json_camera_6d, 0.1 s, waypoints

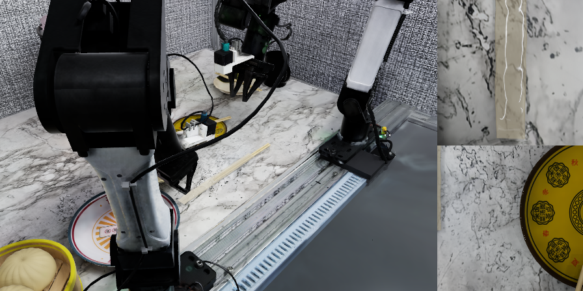R 51 -125 877, -29 92 26, -72 -39 58, 33. L -78 75 708, 17 69 70, 73 39 -56, 34. Camera 516, 0 -82 -57
{"right": {"position": [0.051, -0.125, 0.877], "rotation": [-0.631, 0.018, -0.775, -0.718, -0.391, 0.576], "gripper": 0.033}, "left": {"position": [-0.078, 0.075, 0.708], "rotation": [0.663, -0.607, 0.437, 0.728, 0.389, -0.564], "gripper": 0.034}}

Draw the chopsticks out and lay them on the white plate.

{"right": {"position": [0.051, -0.124, 0.877], "rotation": [-0.636, 0.018, -0.772, -0.713, -0.397, 0.578], "gripper": 0.033}, "left": {"position": [-0.059, 0.073, 0.744], "rotation": [0.673, -0.596, 0.439, 0.719, 0.389, -0.576], "gripper": 0.034}}
